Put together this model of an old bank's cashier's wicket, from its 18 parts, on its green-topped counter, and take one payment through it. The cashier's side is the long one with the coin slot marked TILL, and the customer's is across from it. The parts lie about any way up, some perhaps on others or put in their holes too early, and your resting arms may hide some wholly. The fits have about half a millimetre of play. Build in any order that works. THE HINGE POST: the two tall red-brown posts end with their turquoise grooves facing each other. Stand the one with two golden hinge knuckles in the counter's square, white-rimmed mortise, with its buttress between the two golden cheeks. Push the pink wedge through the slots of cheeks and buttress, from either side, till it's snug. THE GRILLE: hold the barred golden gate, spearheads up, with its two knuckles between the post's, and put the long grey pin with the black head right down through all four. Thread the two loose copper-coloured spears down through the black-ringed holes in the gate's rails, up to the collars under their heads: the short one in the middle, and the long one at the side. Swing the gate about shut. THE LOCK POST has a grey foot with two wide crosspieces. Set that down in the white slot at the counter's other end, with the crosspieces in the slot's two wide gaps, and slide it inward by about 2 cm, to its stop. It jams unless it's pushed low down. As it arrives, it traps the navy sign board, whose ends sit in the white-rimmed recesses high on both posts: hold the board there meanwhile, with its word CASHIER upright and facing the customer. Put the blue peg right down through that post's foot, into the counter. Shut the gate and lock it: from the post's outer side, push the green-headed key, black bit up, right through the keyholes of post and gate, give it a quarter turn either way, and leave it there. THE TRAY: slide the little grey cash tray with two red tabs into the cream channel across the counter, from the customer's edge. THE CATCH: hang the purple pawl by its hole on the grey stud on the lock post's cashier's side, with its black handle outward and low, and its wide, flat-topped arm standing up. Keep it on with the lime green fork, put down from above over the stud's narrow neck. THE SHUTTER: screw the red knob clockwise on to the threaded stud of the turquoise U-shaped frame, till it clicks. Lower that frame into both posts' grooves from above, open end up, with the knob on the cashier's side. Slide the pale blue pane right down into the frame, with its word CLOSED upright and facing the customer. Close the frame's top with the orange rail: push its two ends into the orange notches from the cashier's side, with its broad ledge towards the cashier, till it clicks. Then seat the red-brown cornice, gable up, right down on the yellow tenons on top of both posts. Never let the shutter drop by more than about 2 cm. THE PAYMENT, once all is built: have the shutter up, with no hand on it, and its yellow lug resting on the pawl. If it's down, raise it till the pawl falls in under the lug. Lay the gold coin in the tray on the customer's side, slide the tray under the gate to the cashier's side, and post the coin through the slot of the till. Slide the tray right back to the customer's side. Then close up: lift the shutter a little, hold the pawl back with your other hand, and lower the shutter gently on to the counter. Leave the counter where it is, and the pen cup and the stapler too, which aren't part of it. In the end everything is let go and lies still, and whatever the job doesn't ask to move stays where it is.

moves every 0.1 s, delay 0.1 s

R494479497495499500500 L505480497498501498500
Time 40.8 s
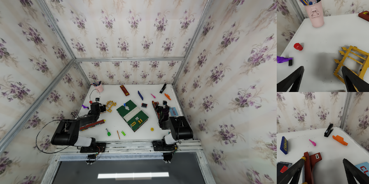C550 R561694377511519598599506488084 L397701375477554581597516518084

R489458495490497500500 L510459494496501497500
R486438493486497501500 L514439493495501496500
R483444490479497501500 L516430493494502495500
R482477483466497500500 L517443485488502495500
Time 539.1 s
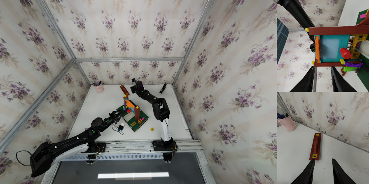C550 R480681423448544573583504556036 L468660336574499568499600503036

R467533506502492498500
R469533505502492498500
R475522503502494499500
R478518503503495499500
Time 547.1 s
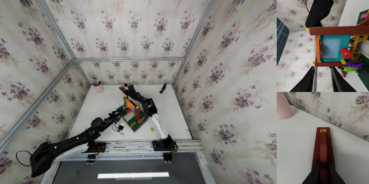C550 R459710432444551565577503564013 L468660336574499568499600503036

R499467505505500504490
R499472505505500503490
R500482504503500502490
R500493504
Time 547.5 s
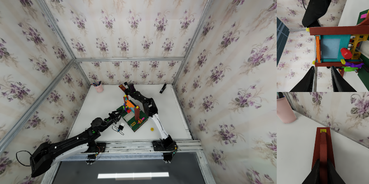C550 R459703433443548566577502564013 L468660336574499568499600503036

R500499503
R499501502
R499504501
R499505500
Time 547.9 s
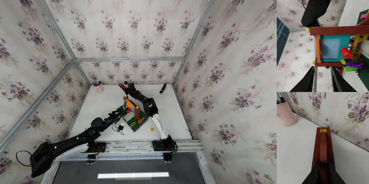C550 R459700433442546567577502564013 L468660336574499568499600503036

R499506500
R500508499
R500509499
R500508499
R500508499
R509485499499505500490
R517461499499510501490
R525440496499512501490
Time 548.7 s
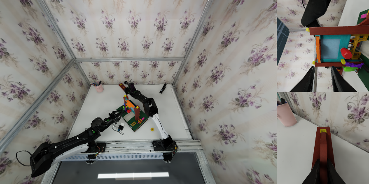C550 R460700434443547568577502563013 L468660336574499568499600503036

R531418493501514502490
R525427494503511503490
R526432489502510502490
R527446484499509501490
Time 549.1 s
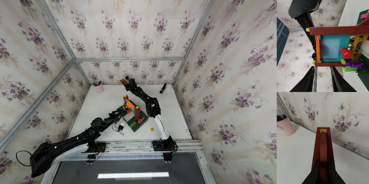C550 R465679433449543574583502556013 L468660336574499568499600503036

R529453476495507499490
R531447471496506499490
R531440465498504500490
R530438461499503500490
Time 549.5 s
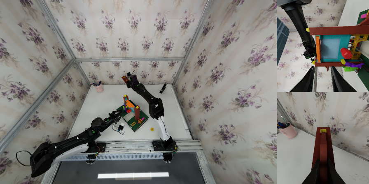C550 R472663428453544576586502552013 L468660336574499568499600503036

R527442456498501500490
R525448453498500500490
R523458448497498498490
R521463444497496497490
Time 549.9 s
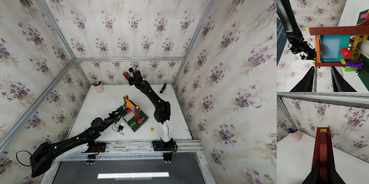C550 R480642416453542577586502551013 L468660336574499568499600503036

R517471446497495497490
R514477449498495497490
R510483452497494497490
R506488451497494498490
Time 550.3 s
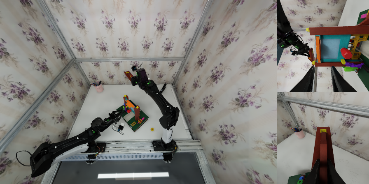C550 R487630402452542577585501553014 L468660336574499568499600503036

R504491449497493498490
R504492447497493498490
R502492446498493499490
R502494446499494499490
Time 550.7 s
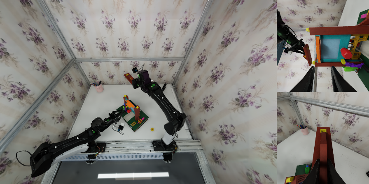C550 R489625387448544573582501558014 L468660336574499568499600503036

R501499447498494499490
R501503448498495499490
R501507450497496500490
R502511451497497500490
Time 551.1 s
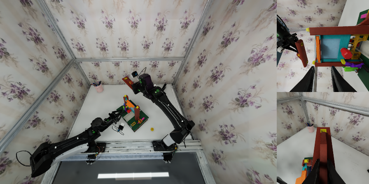C550 R488623371443544569577501564014 L468660336574499568499600503036

R503514453497498501490
R504515456498499501490
R504515461498499500490
R503511471
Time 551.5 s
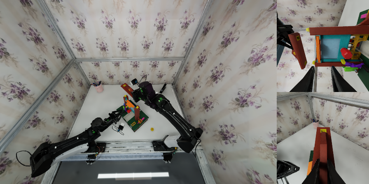C550 R489627357440546565574502567014 L468660336574499568499600503036

R503513479
R504517485499501500490
R503517488
R502511490
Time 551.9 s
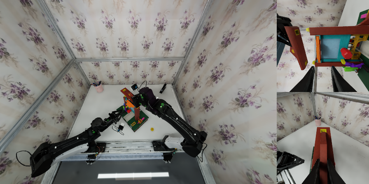C550 R490632350440549563573502568014 L468660336574499568499600503036

R500504493501501503490
R500503496502501503490
R501504498502502503490
R500507498501502503490
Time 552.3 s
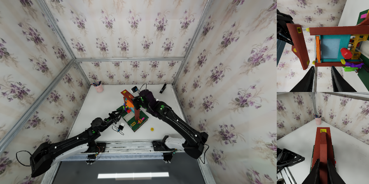C550 R490634349439548563573502568014 L468660336574499568499600503036

R500508498
R500507499
R500504498
R500500498502501502490
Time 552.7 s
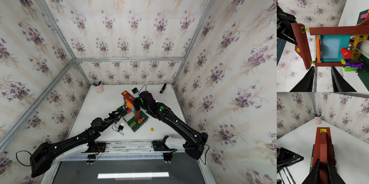C550 R490637348440548563573502568014 L468660336574499568499600503036

R500498498502501502490
R500498498
R500499498
R500499498
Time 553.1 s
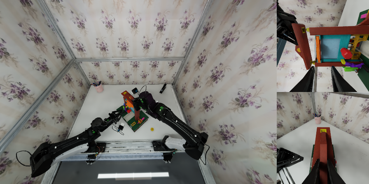C550 R490637349440548564573502568014 L468660336574499568499600503036

R500499498
hold
hold
hold
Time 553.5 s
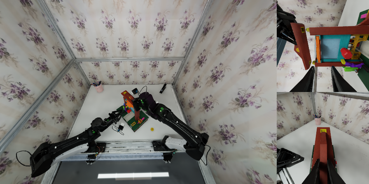C550 R490636348439546565574502567014 L468660336574499568499600503036

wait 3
R500503499
R500505499500499500490
R500507499501498499490
R499506499502498499490
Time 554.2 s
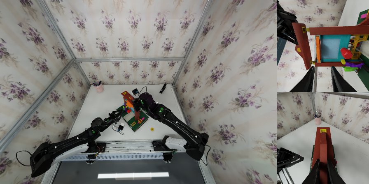C550 R490638348440547565574502567014 L468660336574499568499600503036

R499505500502498499490
R499504500
R499504500
R499505500
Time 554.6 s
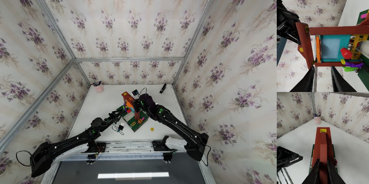C550 R490640348440546565574502567014 L468660336574499568499600503036

R499503499
R500502499
hold
hold
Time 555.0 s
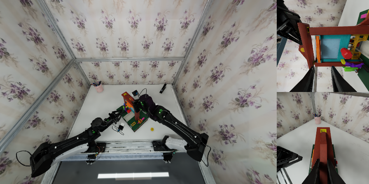C550 R490641348439546565574502568014 L468660336574499568499600503036

R500502499
R500504499
R499506499
R499507499
R499507499
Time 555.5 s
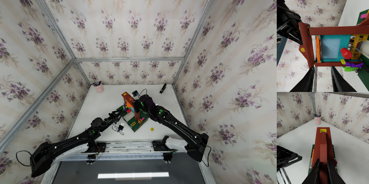C550 R490642348439545565573501568014 L468660336574499568499600503036

R499507499
R500508499
R500508499
R500505499
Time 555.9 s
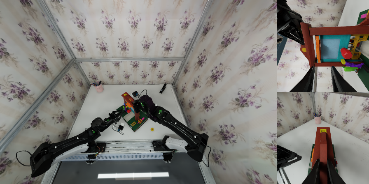C550 R490643348439545565573501568014 L468660336574499568499600503036

R500504499
R500504499
R500504499
R500504499
R500504499
R500504499
R500504499
R500504499
R500504499
R500504499
R500504499
R500504499
R500505499
R500506500
R501507500
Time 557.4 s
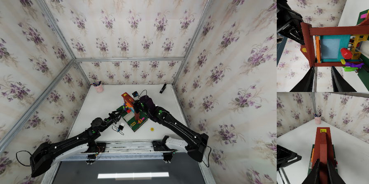C550 R489643348439544565573501568014 L468660336574499568499600503036

R501508500498500498490
R501508500498500498490
R501508500497500497490
R501508500497500497490
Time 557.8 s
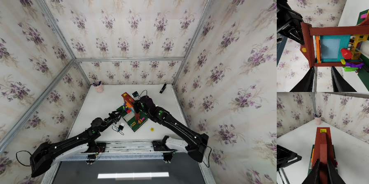C550 R489643348438544565573501568014 L468660336574499568499600503036

R501508500497500497490
R501508500497500497490
R501508500497500497490
R501508500498500497490
R501507500498500497490
R501507500498500498490
R501507500
R501507500
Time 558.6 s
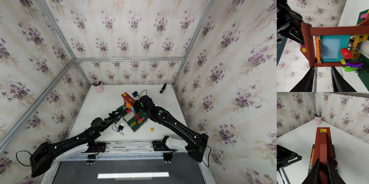C550 R489643348438544565573501569014 L468660336574499568499600503036

R501507499
R501506499
R500506499
R500505499
R500505499
R501504500
R500504500
R500505500
R500504499
R500503499
R500504499
R500504500
R501504500
R501504500
R500505499
R500506499498500498490
R500507499498500498490
R501508500497500498490
R502507499497500498490
R502508499497500497490
R502507498497500498490
R502507498497500498490
R502507498497500498490
R502507498497500498490
R502507498497500498490
R502507498497500498490
R502507498497500498490
R502507498497500498490
R502507498497500498490
R502507498497500498490
R502507498497500498490
R502507498497500498490
R502507498497500498490
R501508498497500498490
R501510498497500498490
R501511498497500498490
R501513499497500498490
R501514499497500498490
R501516499497500497490
R501516499497500497490
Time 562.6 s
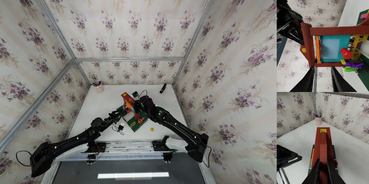C550 R489643348438543565573501569014 L468660336574499568499600503036

R501516499496500497490
R501516499496500496490
R501516499496500496490
R501516499496500496490
